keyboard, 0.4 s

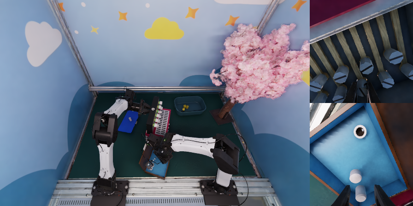R 45 844 281, -9 99 4, -64 -9 76, 38. L -6 705 537, 98 15 -10, 15 -34 93, 17. Camera 903, 1 76 65, 100 -1 0

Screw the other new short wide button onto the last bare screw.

L> x7
